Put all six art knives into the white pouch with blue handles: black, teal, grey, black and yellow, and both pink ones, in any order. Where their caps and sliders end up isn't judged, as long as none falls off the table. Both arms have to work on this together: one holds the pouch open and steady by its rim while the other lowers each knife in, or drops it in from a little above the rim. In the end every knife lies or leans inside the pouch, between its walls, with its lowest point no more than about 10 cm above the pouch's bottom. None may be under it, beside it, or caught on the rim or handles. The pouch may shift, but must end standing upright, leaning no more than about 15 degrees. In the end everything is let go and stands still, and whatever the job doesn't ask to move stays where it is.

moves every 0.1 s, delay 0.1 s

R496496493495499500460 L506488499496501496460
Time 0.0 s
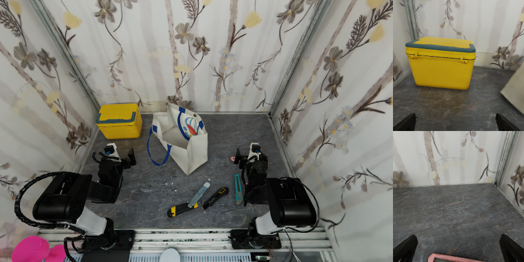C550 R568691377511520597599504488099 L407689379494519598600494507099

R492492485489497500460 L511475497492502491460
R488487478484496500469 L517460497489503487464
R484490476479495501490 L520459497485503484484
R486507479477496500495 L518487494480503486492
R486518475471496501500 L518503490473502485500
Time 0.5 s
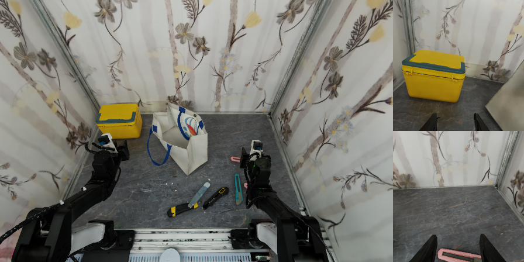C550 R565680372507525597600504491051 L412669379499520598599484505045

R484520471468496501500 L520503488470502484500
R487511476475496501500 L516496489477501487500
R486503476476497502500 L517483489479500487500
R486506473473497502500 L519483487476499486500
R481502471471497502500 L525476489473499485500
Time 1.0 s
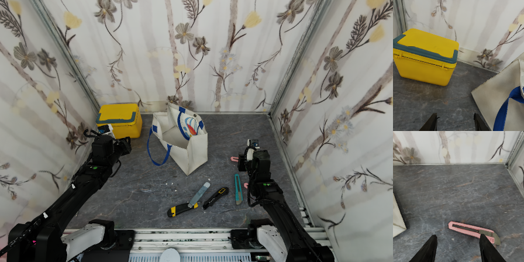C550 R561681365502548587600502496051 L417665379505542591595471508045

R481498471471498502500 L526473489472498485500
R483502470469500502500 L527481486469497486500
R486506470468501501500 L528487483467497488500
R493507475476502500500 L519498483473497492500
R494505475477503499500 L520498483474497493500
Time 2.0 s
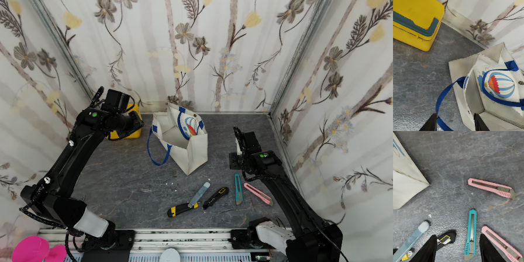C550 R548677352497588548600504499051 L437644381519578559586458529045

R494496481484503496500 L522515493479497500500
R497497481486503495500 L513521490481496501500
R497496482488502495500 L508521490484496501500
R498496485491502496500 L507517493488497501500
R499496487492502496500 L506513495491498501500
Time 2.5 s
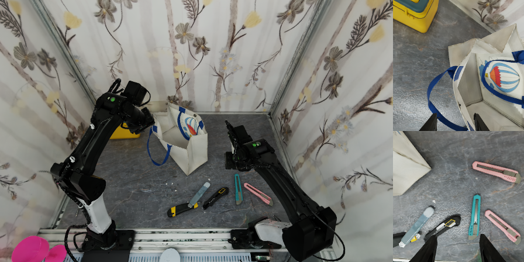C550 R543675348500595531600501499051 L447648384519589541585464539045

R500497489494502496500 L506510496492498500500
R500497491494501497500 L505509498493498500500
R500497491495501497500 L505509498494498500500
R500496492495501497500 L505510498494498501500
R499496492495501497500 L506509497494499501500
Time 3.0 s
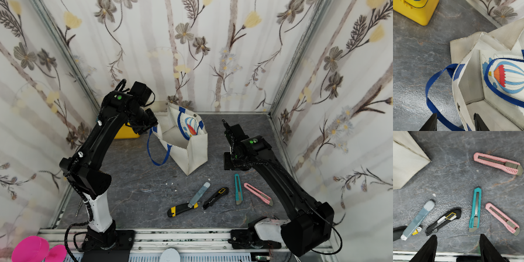C550 R542675345502597525600499498051 L449653384518592535584468543045

R500496494496501497500 L504506497495499501500
R501497495497501497500 L502504496496499501500
R502498495498501498500 L500503495496499500500
R503498496 L500502496497499500500
R503498496 L500502496
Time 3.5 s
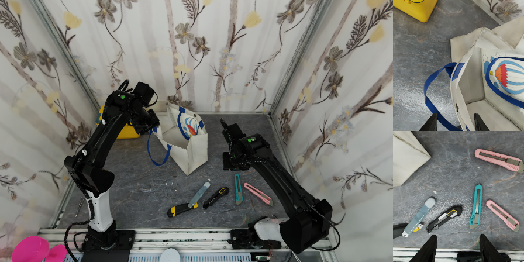C550 R541674344503598522600498498051 L451654385517593532584469544045

R503498496 L500502497
R502497497 L500502497
R501497499 L500502498
R501499499 L500501498
hold
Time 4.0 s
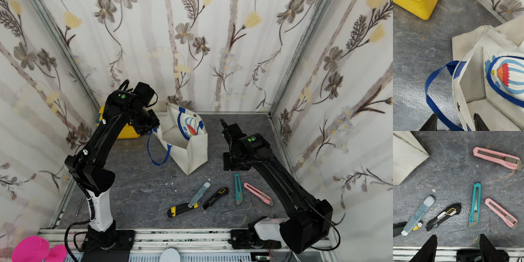C550 R542673343504598521600496498051 L451655384517594530584470546045

hold
hold
hold
R503507499 L503511502500500500492
R506513498498500499500 L506522503500500501492
R510522496496500499500 L507531505
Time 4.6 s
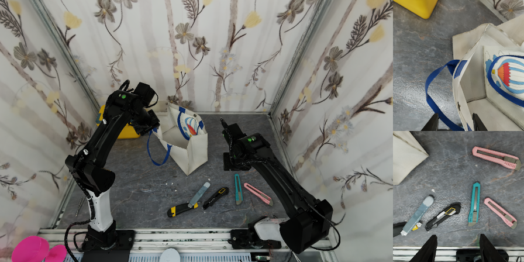C550 R542674343505598520600496498051 L451657384516594529584472546040

R513526497496500500500 L507527507502500500500
R514528497496500501500 L505516511506499498500
R512527498496499502500 L503508513507499498500
R509526498497498503500 L502502511507499498500
R508527498497498503500 L501498509507500498500
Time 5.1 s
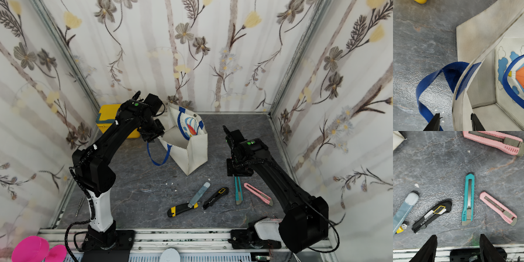C550 R547683340509599512600492495051 L454671385514596523585476547038

R508528498496498503500 L499497505506500499462
R508528498496498503500 L498494503505500499462
R508529499495499504500 L498490502505499499484
R507532498494499504500 L497490502505499499488
R506532499495499504500 L497489501505499499488
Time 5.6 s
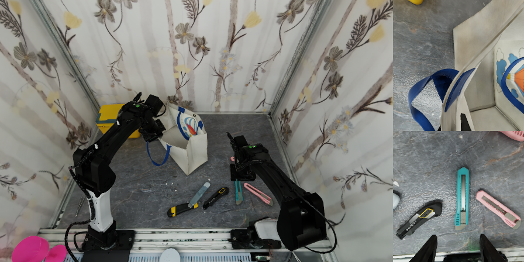C550 R553695338509599504599491494051 L454673386515596525585474547012

R505533498495498504500 L497488501505500499488
R503531499496498504500 L500487500504500500490
R501528500497498504500 L503487498504501500490
R499523501498498504500 L504487498504502500490
R498515502500498504500 L507487495504503499490
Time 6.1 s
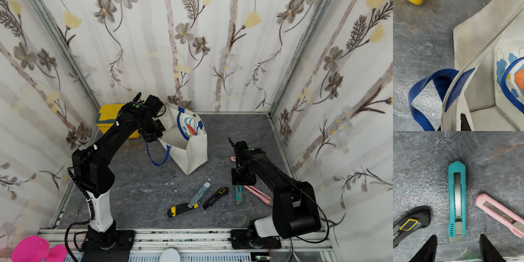C550 R556706337509600497599491494051 L455673386515595526585474546012

R498509501500498504500 L507487493504503499490
R498505500500498504500 L507487493504503499490
R498504498499499503500 L507489493503503499490
R498504497499499503500 L505491496503502499490
R498504496499499503500 L504493496503502500490
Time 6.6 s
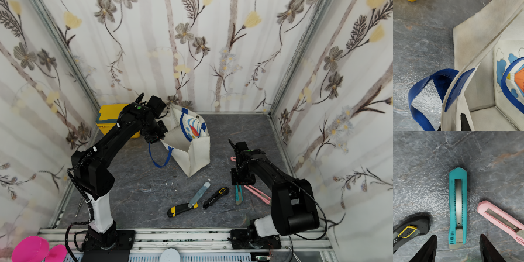C550 R556708338507600499600493494051 L458672383517595526586473543012

R499504497 L505494495503502499490
R499502498 L506493495503502499490
L504491497504502499490
L502490500504501499490
L500490501504500499490
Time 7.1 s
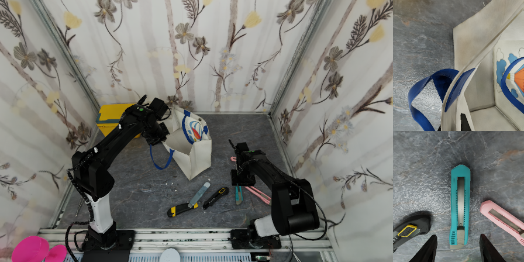C550 R555709338505600498600495495051 L460673381517596525587474541012

L500490502504500499490
L500491502503500499490
L500491502503500499490
L500491502503500499490
L500492502503500499490
L500494502
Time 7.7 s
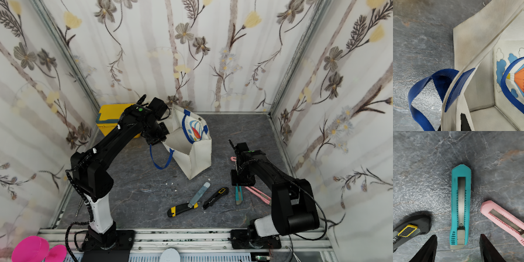C550 R555709338505600498600495495051 L460671381517595526587473541012

L501497502
hold
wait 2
R500510499
R500521497
R500527497
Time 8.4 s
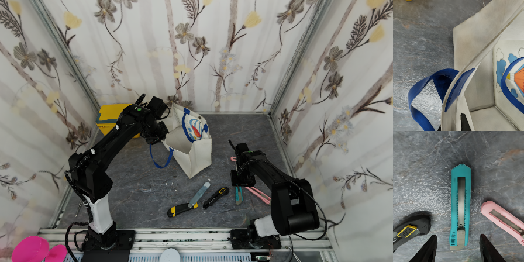C550 R555710337505600497600495495051 L460670381518595528587472540012

R499528501
R499523506
R498519508 L500502500
R498512508 L500502500
R498509507 L500502500
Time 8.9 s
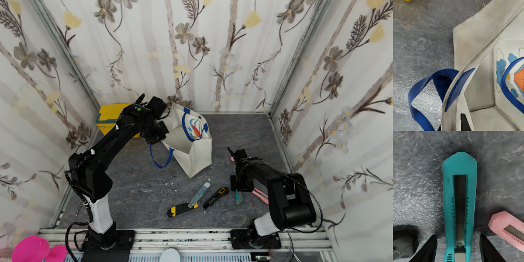C550 R556719335505600496600495495051 L460669381518594528587472540012

R499505505501501500460 L500502500
R499504503500501500460 L500502500
R499504501499501500468 L500502500
R499504500499500499472 L500502500
R500504500499500499472
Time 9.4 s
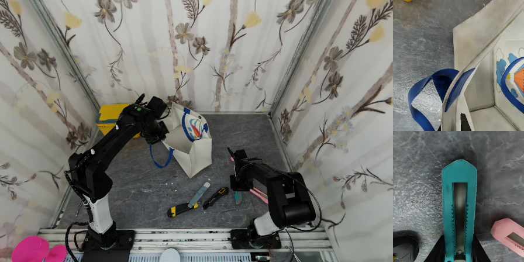C550 R555720336504600498600495495029 L460669381518594528587472540012

R500504500499501499472 L500502500
R500489500 L500502500
R500474501 L500502500
R497451505504499501490 L500502500
R494432509508498502490 L500502500
R489422509511496502490
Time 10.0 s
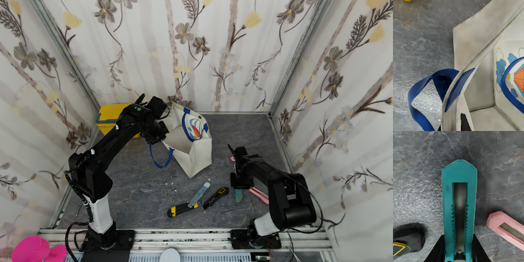C550 R555713338504600499600496495029 L460669381518594528587472540012

R486422507510495503490 L500502500
R480428505507493503490
R478431506507492503490
R473433510508491504490
R470435513509490505490
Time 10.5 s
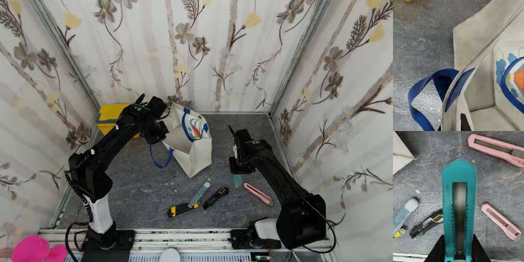C550 R548685346500599516600500502029 L460669381518594528587472540012

R466439516509490506490
R462443519508489507490
R458447522508489507490
R456448524508488508490
R452452526509488509490
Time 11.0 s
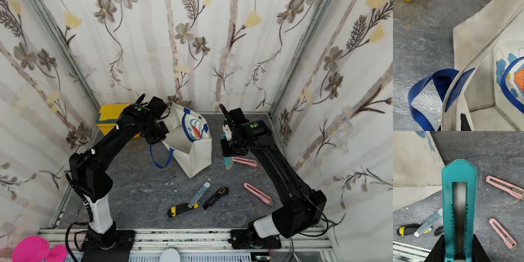C550 R536664356491596528599506514029 L460670381518594528587472540012

R450454527509488510490
R453462524508489509490
R457469522507490508490
R461474519506490507490
R472480512505492506490
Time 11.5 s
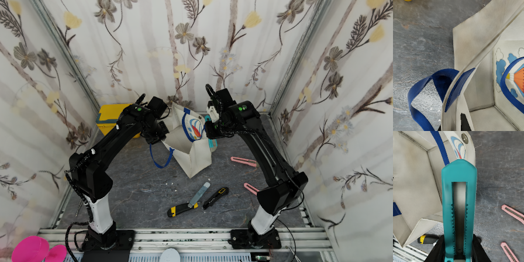C550 R517649370477590536595514528029 L460670381518594528587472540012

R470482513505492506490
R467484515506492506490
R458482521507491507490
R466486515506492506490
R467493515506492506490
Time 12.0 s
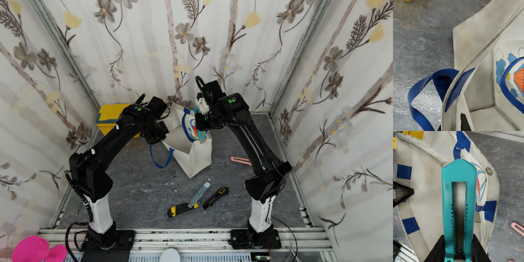C550 R507646377470588538592517534029 L460670381518594528587472540012

R466498516506492507490
R458498523508491508490
R463495520508492508490
R468504517508493508490
R473511513508493508490
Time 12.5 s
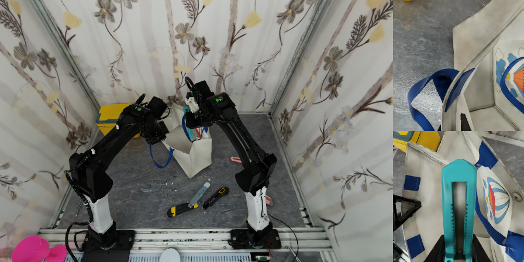C550 R495651384464586536589520541029 L460670381518594528587472540012

R473516512508493508490
R476501510510494509490
R479489508513495510490
R483485506513495510490
R487486503512496509490
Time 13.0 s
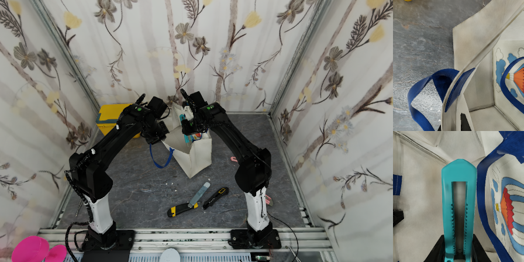C550 R491668387462587533588522543029 L460670381518594528587472540012

R487483503511496509490
R488480503511496509490
R488478502510496508490
R489477501510496507490
R490477501510496507490
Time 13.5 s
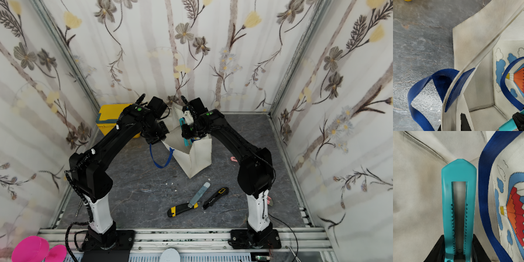C550 R490674387460585534587523544029 L460670381518594528587472540012

R491478500509496507490
R491478500509496507490
R490476501509496507490
R491473501509497506490
R491471501509497506490
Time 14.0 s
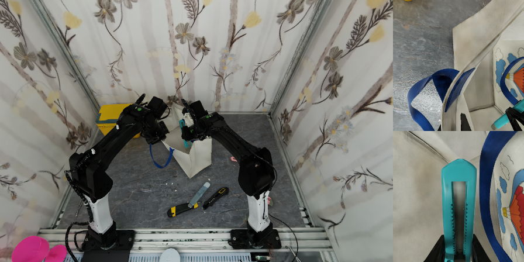C550 R489677387459585534586524545029 L460670381518594528587472540012

R492470500508497506490
R492471500508497506490
R492471500508497506490
R493474500507497505490
R494482500505498504490
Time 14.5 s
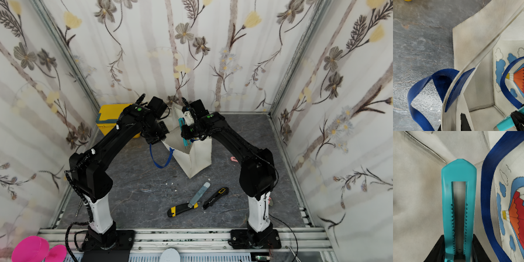C550 R489672388456582537585525546029 L460670381518594528587472540012

R496493500502498502490
R498500501
R499502501
R500502501
R500502501
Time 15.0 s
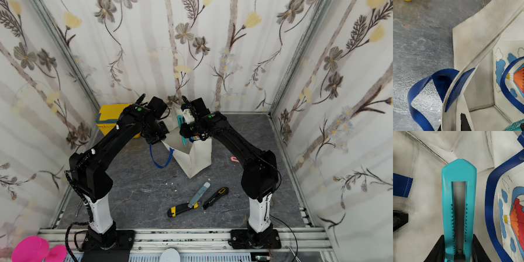C550 R487669388453579539583526549029 L460670381518594528587472540012

R500502502
R500502502
R500502501
R500503501
R501504501
R500504501
R500504501500501499521
R500504500499501499521
R501504500499501499519
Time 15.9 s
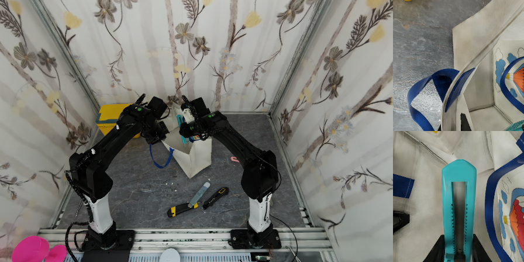C550 R487668388452579539583526549039 L460670381518594528587472540012

R501504501
R501504500
R501504500
R501502500
R502490500501499498500
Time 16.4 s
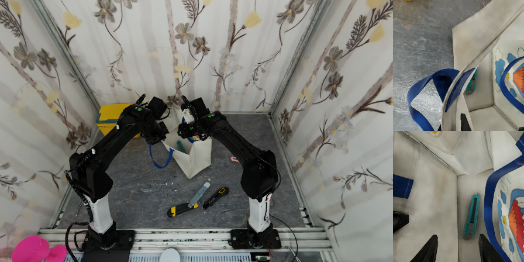C550 R487669388453579539583526549049 L460670381517595527587473540012

R503478500501498496500
R518463492502496493500
R535457482503494489500
R548473472501494486500
R554484467500494485500
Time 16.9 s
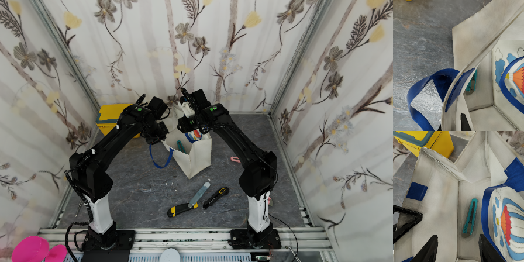C550 R489658388454579540582520554049 L460670381517595527587473540012

R556487466501495486500
R544491471501496489500
R541498472501495489500
R542504473500495489500
R548507470500494487500
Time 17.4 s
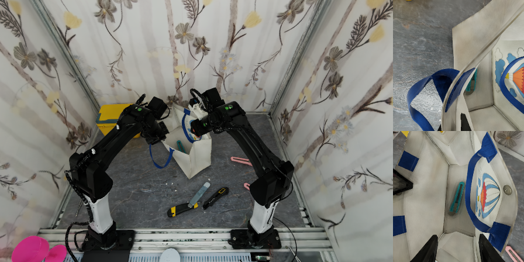C550 R504654380463584539581508558049 L460670381517595527587473540012

R540502475501495490500
R539502474501494490500
R540505473500494489500
R546511470499494488500
R538508475499495490500
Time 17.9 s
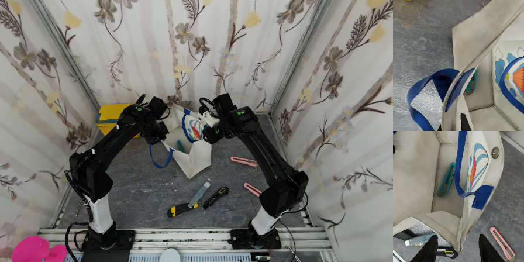C550 R518656373471588538578499562049 L460670381517595527587473540012

R537508473499494490500
R537510473499493489500
R543515469497493488500
R536511473497495490500
R535512473497494490500
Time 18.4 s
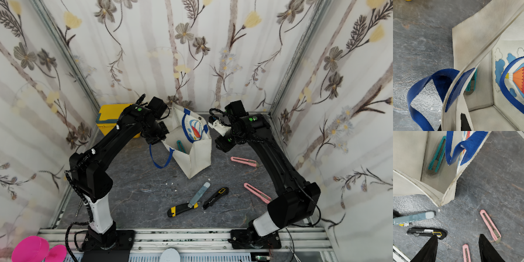C550 R532660366480591535574490566049 L460670381517595527587472540012

R536515472496494490500
R541520468494494489500
R534515472495495491500
R532516472495495491500
R533519471494495492500
